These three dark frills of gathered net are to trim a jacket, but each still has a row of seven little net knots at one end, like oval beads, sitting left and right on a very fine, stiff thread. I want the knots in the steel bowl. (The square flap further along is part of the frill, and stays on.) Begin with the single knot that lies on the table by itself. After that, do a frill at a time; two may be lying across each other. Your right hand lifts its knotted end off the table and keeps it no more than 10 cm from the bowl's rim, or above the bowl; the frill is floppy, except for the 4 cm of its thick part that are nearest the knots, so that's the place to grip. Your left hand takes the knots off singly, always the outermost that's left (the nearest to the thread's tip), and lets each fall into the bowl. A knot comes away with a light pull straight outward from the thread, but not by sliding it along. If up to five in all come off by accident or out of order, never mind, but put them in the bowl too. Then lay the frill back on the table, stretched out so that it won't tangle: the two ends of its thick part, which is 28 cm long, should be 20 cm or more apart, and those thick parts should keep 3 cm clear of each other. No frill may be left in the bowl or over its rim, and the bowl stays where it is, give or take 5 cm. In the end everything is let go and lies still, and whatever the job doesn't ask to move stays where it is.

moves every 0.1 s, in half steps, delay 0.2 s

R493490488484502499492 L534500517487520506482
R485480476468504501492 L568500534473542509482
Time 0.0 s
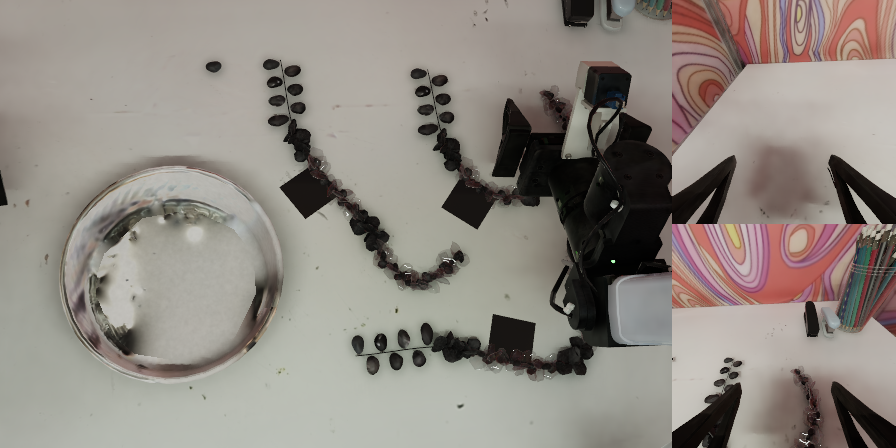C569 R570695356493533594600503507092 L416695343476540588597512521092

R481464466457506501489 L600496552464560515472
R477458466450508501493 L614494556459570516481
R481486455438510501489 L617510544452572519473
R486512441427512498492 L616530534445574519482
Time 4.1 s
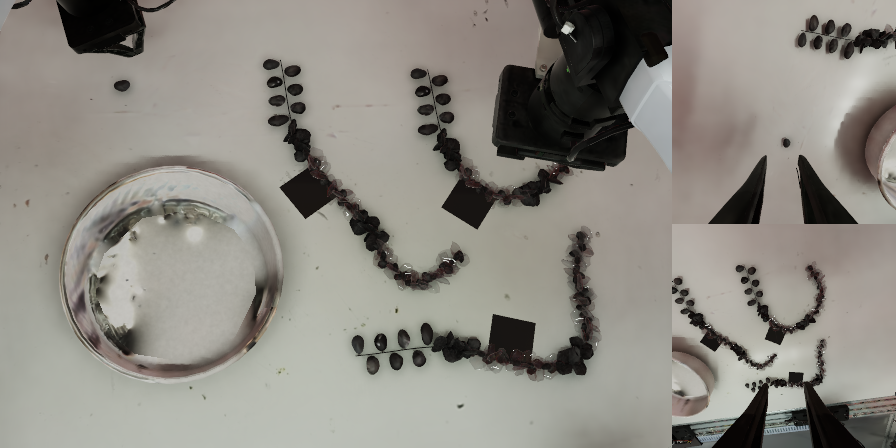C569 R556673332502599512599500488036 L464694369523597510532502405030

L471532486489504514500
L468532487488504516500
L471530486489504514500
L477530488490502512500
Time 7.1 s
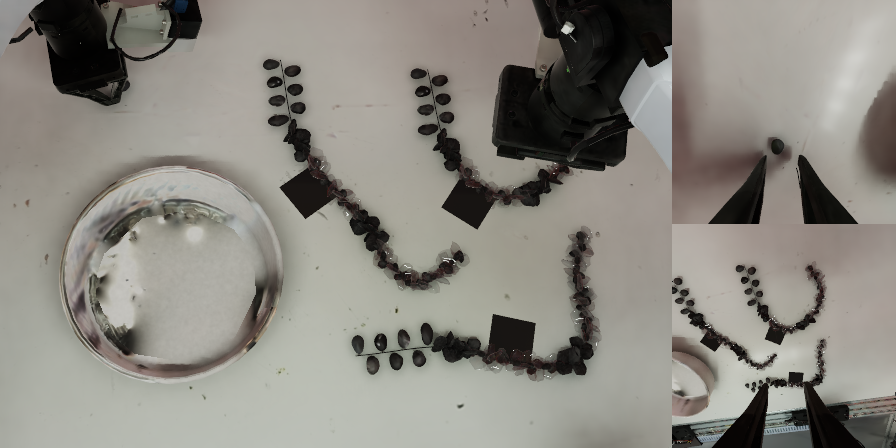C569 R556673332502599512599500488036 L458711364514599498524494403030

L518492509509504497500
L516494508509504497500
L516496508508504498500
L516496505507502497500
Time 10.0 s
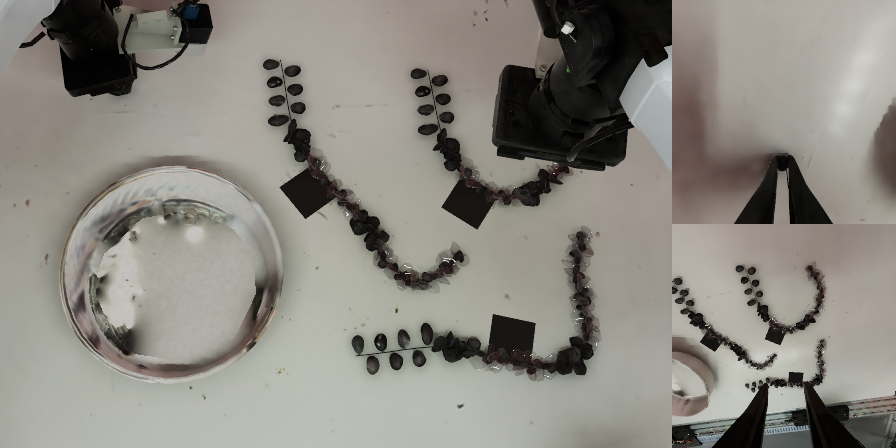C569 R556673332502599512599500488036 L461712365515599502522499402009

L503474492500486496491
L507448481500470493491
L507446481500470493491
L511428479502464489491
L515426474499458487491
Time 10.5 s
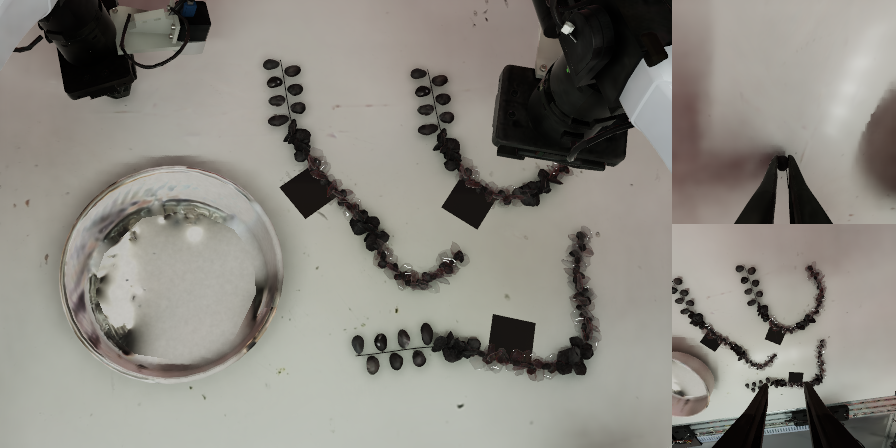C569 R556673332502599512599500488036 L461708363516599503530498405009

L512450474497464491491
L516450468495460490491
L519454455493454488491
L528462435494448487491
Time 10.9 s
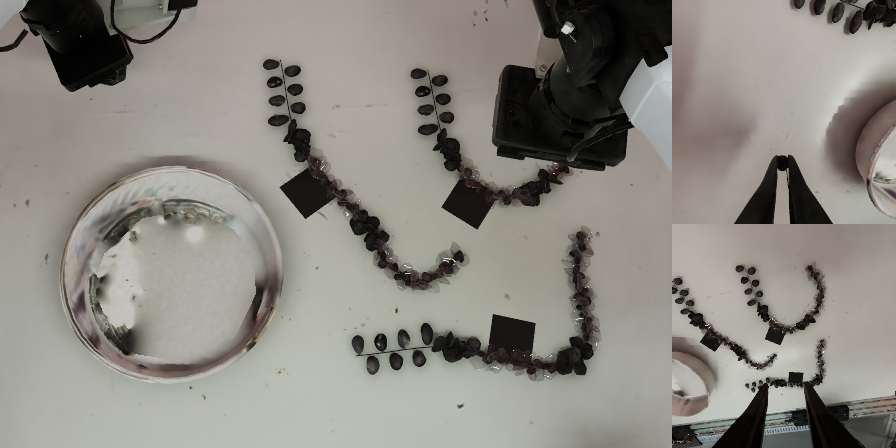C569 R556673332502599512599500488036 L461697361520598508546497411009

L536464426498444484491
L539472428501444484491
L539480435504442483491
L530490465504456486491
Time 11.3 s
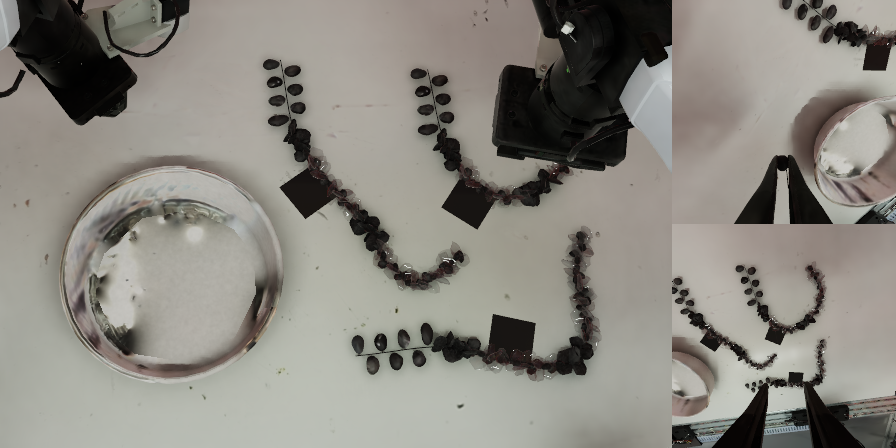C569 R556673332502599512599500488036 L464691346523597507566490426009

L530494465503454488491
L532494461503452488491
L525498461504460491491
L527496458504456491491
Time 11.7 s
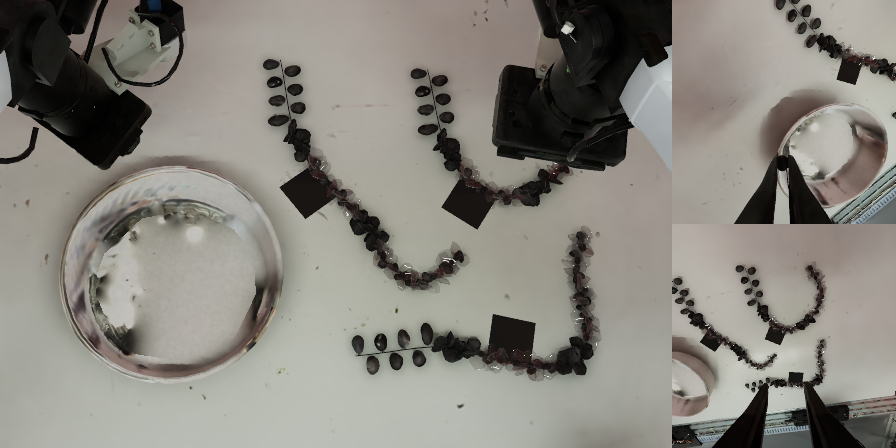C569 R556673332502599512599500488036 L468689336526596512580486442009

L524498459506450490491
L517506470504458493491
L518518469504456493491
L518530476505450492491
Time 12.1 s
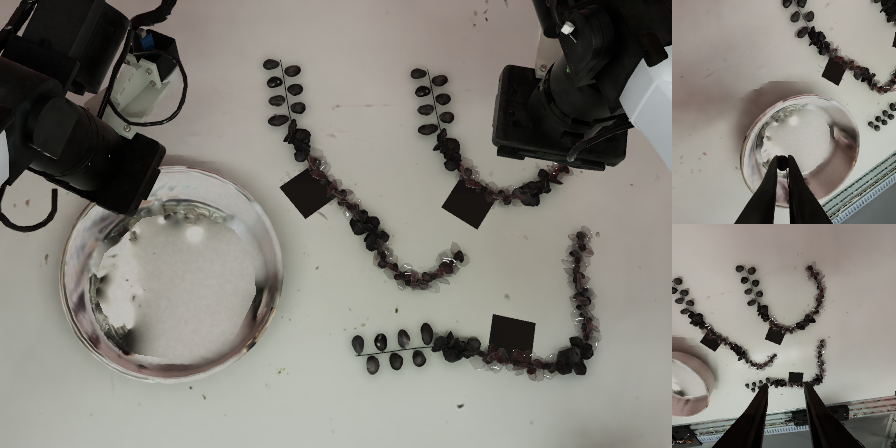C569 R556673332502599512599500488036 L472689324528595515588481457009

L517556463504444491491
L520562465506442490491
L515542491510452492491
R474510507509488504500 L515530507512464493491
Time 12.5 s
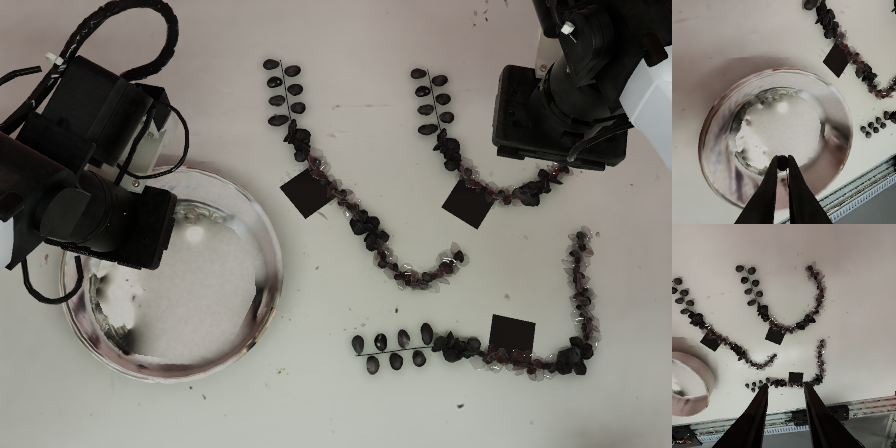C569 R556673332502599512599500488036 L475696314528595518595477477009

R449522513520474506500 L514522511515476495491
R428534516528464508500 L508518510513486499519
R422530519534460510500 L505510510511492502519
R421520530539458513500 L503476521514484490515
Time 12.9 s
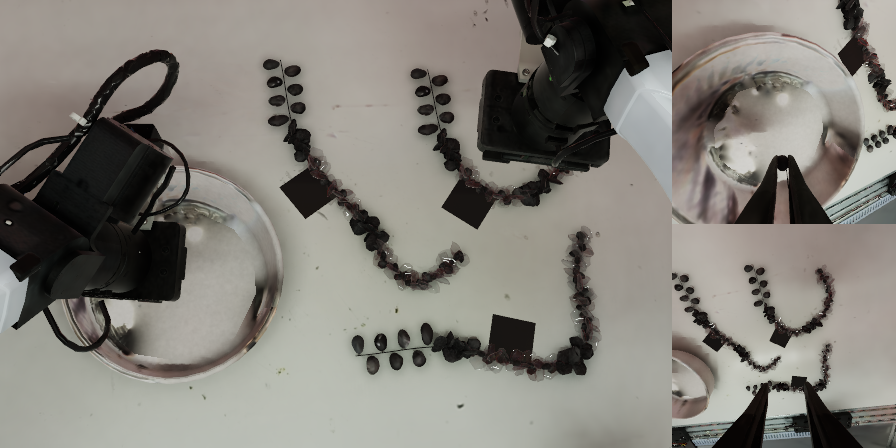C569 R550678332500599516600501497036 L476701311527594521596475489012

R420518536542458515500 L501452520517478480500
R418522535542456515500 L494434513521472471500
R416524534542456515500 L492430505519470467500
R415522536544456516500 L482440495515468465500
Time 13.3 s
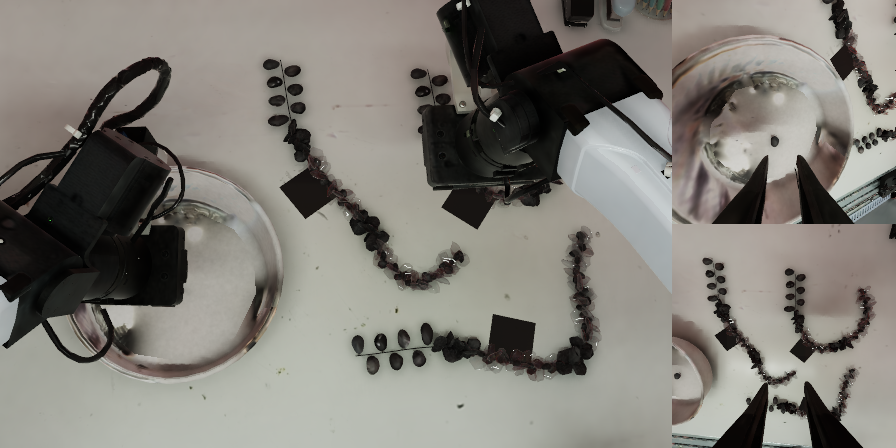C569 R539684334491595529598503519036 L477695311533590529594468493027

R414520538545456519500 L474450488514468464500
R420516536543456518500 L473458483513470465500
R423510534540460519500 L477462488511472469500
R433506531536466518500 L483466494510476473500
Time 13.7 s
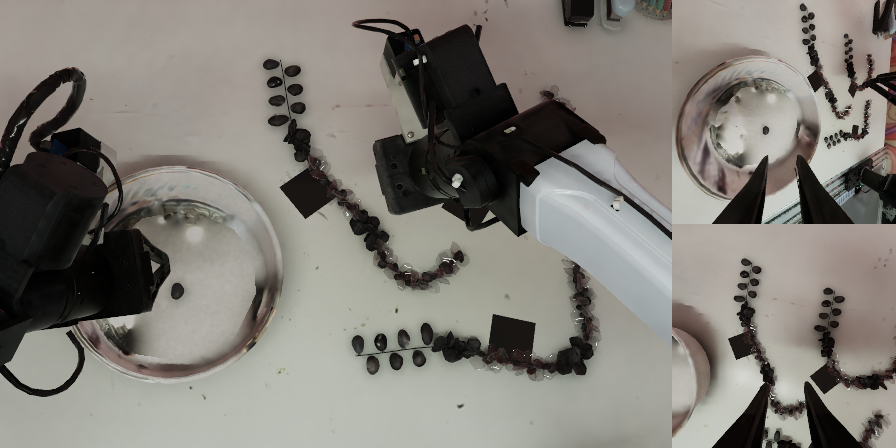C569 R528692336480590540592503539036 L472685307543580541587451503027

R452502524526476515500 L490480505506482483500
R459506519521478511500 L490486505505484484500
R463510514518480509500 L491488506506486487500
R466514509515480507500 L490488505506486487500
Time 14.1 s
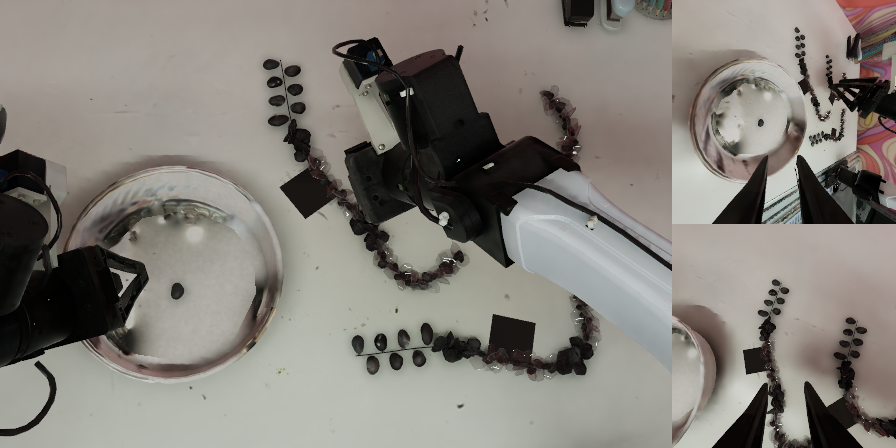C569 R521693339470582548586501551036 L470680304548574547581441508027

R468516506512482508500 L491486506508488488500
R471512505510484506500 L490490508506488490500
R473510504510486506500 L491494506505490492500
R473512502510486506500 L492492509505490492500
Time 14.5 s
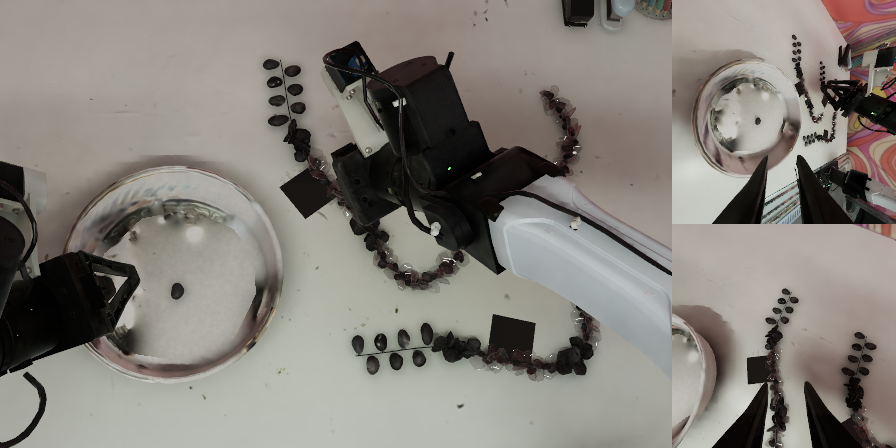C569 R518695340466579550582499557036 L469678302551570551576436511027

R476512501509486508500 L492492509505490492500
R481510500506488506500 L494496510503490495500
R487506499506492506500 L495500511504492498500
R489502498504494505500 L499504513503494499500
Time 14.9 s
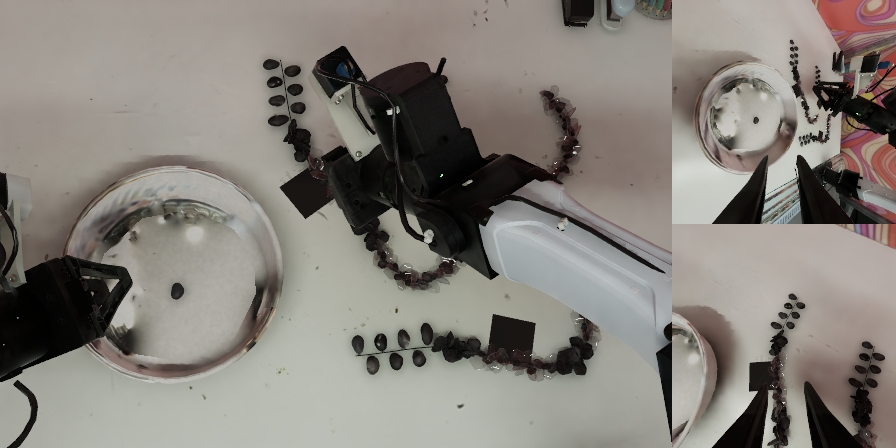C569 R515697341463577551580498560036 L468676302552567553573433512027

R491504496502494504500 L499504513
R492504497502494504500 L499504513
R492504497501494506500 L497504512
R493504496 L499502513
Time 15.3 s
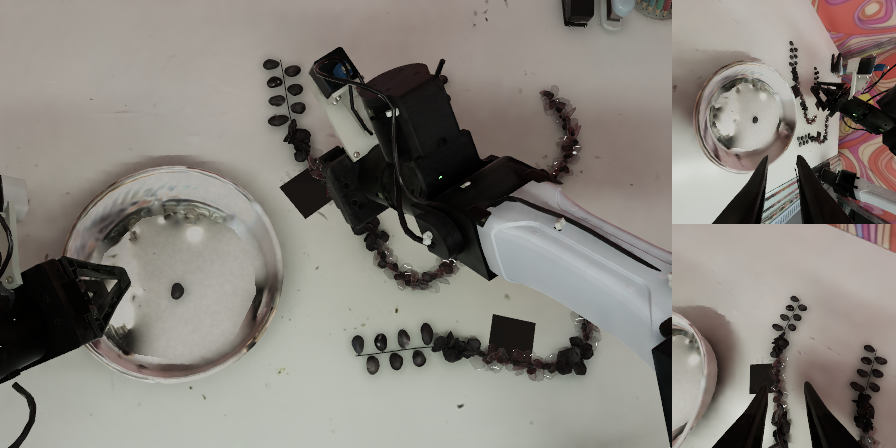C569 R515697341462576552579498561036 L468676302552567553573433513027

R495504497 L500500512
L498498511
L497498508
L498500503
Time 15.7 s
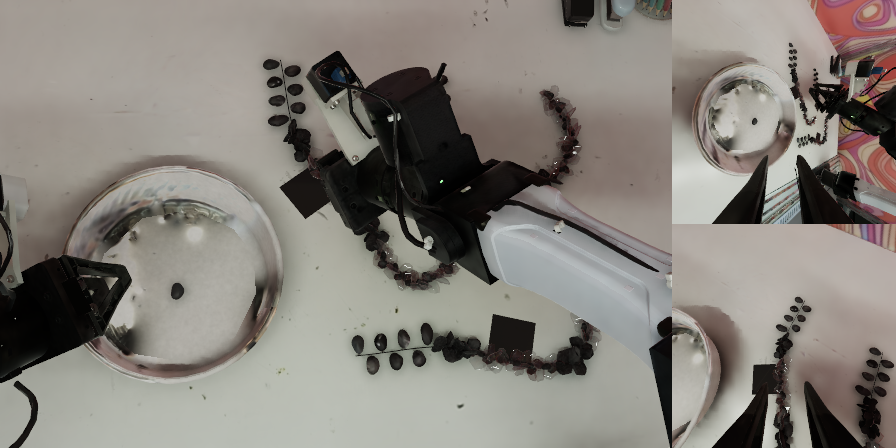C569 R514697341459575551578500563036 L468676303552565555572432512027

R503502499
R503502499
hold
hold
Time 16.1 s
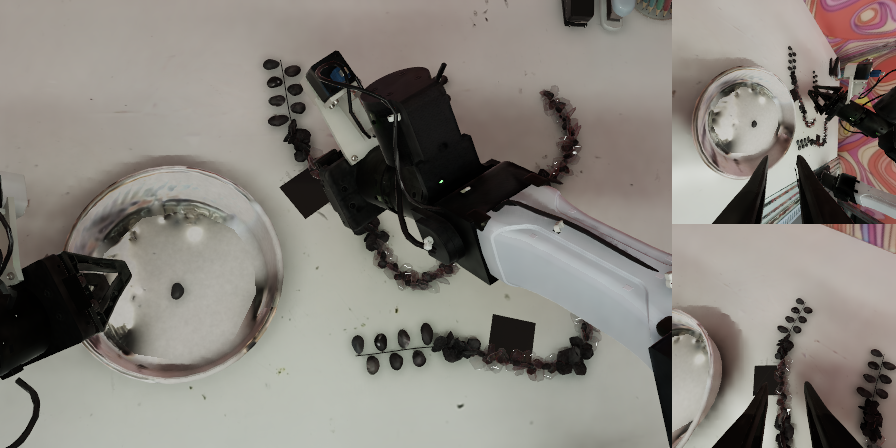C569 R514697341458575551578500563036 L468676303552565556572432512027

hold
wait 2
R490522515
R479538529
R471544538
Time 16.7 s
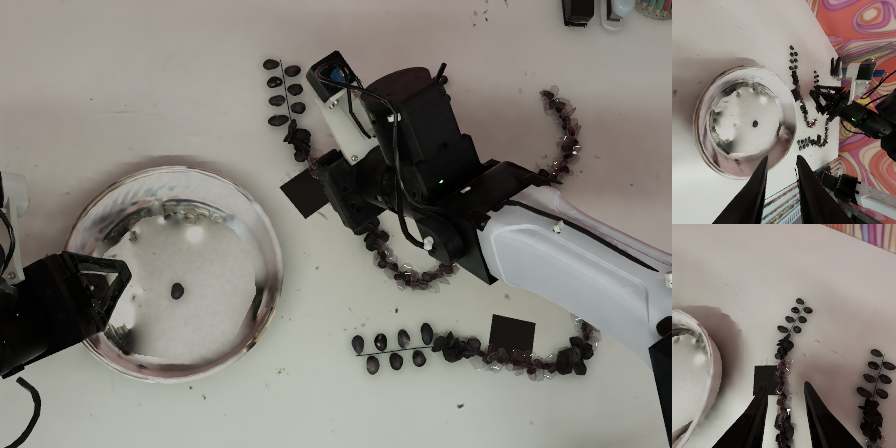C569 R514698341459575551578500563036 L468676303551566555573433513027

R466522545
R467492543510500506500
R469482542512500508500
R472486537510500506500
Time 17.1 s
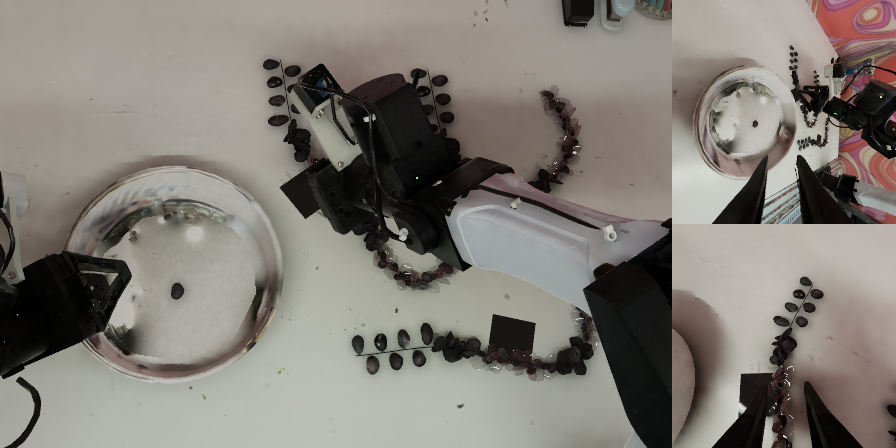C569 R512709344461579547578500563036 L468676303551566555573433513027

R475494531508500505500
R475494527507500504500
R477492525507500504500
R475488527508500505500
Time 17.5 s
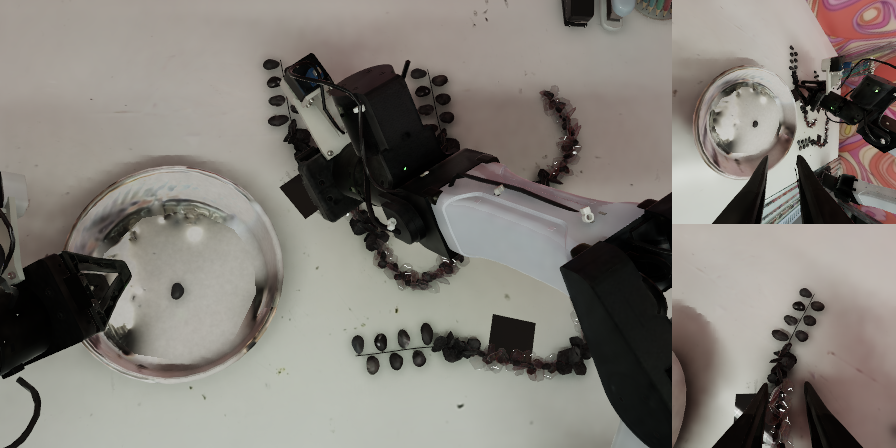C569 R510710347461578548578500563036 L468676303551566555573433513027

R478494524507500504500
R480496520505500503500
R483496515
R488496511
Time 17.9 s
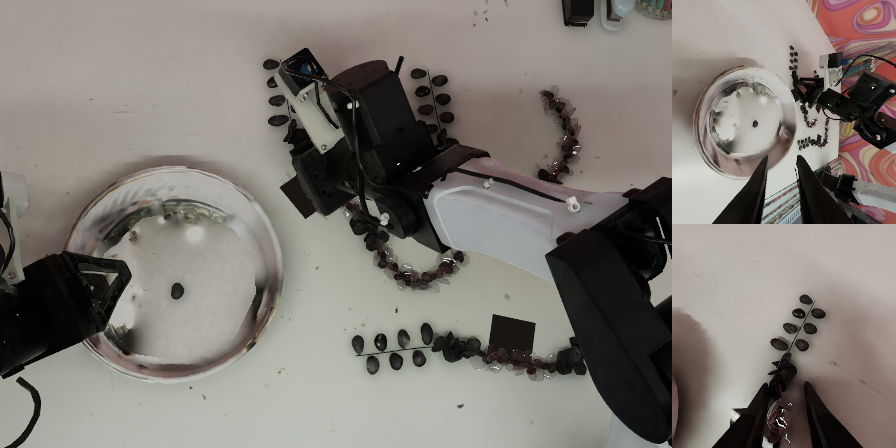C569 R508710349460576550578500563036 L468676303551566555573433513027

R491496506
R490496505
R491496506
R491496506
R493496503
